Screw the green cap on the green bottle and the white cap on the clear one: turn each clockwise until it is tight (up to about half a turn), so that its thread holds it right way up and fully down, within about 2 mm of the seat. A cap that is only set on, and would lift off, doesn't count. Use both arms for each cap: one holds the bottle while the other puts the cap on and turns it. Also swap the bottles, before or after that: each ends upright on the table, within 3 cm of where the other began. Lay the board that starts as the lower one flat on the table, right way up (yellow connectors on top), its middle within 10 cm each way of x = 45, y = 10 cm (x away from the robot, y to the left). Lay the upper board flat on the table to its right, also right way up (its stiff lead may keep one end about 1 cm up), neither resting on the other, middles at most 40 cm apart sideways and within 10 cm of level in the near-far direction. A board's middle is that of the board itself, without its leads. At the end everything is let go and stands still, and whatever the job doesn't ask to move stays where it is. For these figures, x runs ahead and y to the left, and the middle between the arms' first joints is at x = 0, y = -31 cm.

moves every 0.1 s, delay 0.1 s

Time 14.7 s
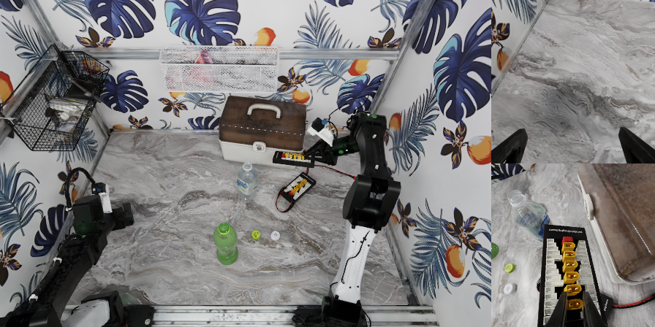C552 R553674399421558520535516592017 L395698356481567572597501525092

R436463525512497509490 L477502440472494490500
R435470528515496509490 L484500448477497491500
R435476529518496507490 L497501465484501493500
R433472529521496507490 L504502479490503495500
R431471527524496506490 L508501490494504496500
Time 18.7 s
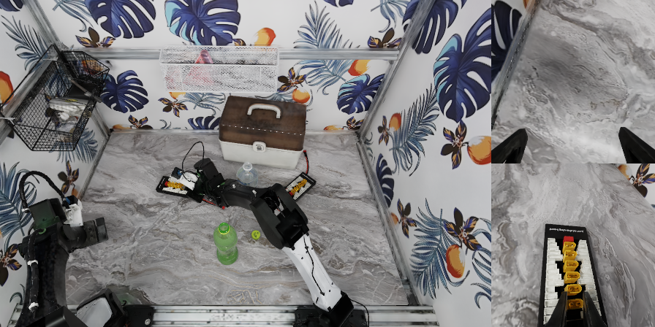C552 R446713392427554541533476591016 L385697336484588546594500534092

hold
hold
hold
R500502499
R500504499
R500504499500499500520
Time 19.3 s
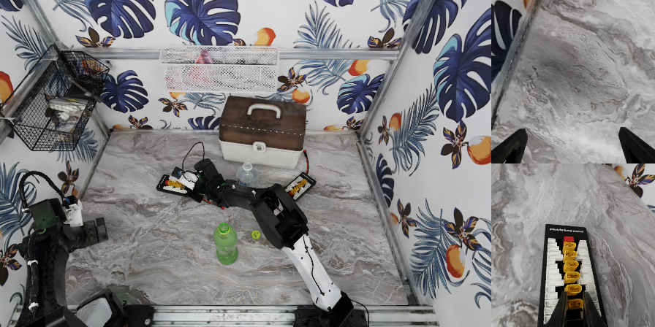C552 R446713393427553543535475590016 L385697336484588546594500534092

R500504499499499500520
R500504499499499500518
R501506498
R501505498
R501505497
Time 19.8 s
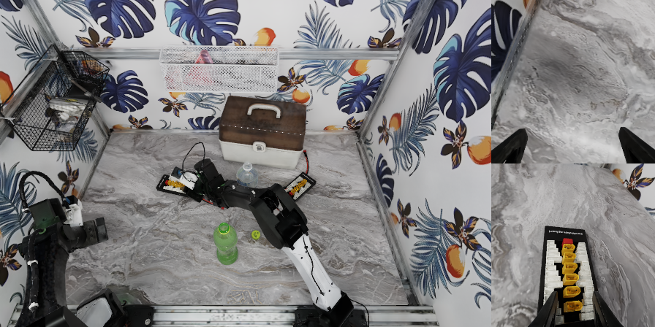C552 R446712393426552543535474590036 L385697336484588546594500534092

R501505497
R502499497
R504492496
R505483495
R507474494
R509468494
R509462494
R506462497
R504464500502500502500
